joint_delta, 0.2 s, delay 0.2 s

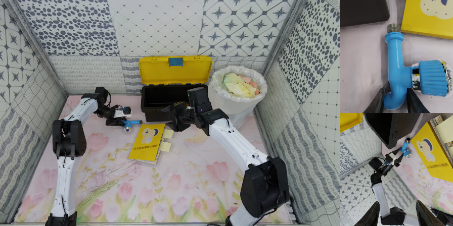R joints 21 93 79 -27 -31 90, 391 -51 242, 41 73 -55, -61 -22 -76, 53. L joints -4 148 130 -61 33 87, 531 183 17, 11 -56 -82, -99 1 -14, 29. Camera -111 -64 884, 63 0 -78, 0 -100 0

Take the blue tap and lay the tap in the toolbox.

R500500500500500500501 L476210170675463427481
